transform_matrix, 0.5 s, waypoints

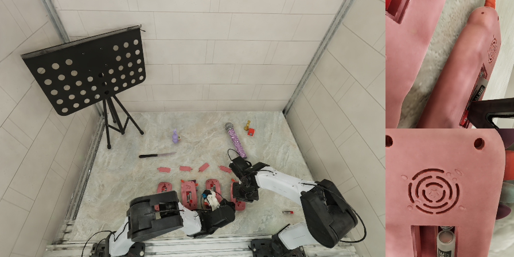R 196 -197 36, -1 -1 -100, -14 -99 1, 17. L 170 -152 32, 55 -65 -53, 35 -40 85, 0. Camera -106 53 902, 63 -4 -78, -3 -100 3
right matrix: 0.990 -0.140 -0.015 0.196 -0.140 -0.990 -0.011 -0.197 -0.013 0.013 -1.000 0.036; gripper: 0.017
left matrix: 0.757 0.346 0.555 0.170 0.654 -0.396 -0.645 -0.152 -0.004 0.851 -0.525 0.032; gripper: 0.000

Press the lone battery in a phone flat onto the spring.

right matrix: 0.990 -0.137 0.009 0.220 -0.137 -0.991 -0.001 -0.194 0.009 0.000 -1.000 0.063; gripper: 0.014
left matrix: 0.757 0.350 0.551 0.170 0.653 -0.414 -0.634 -0.150 0.006 0.840 -0.542 0.029
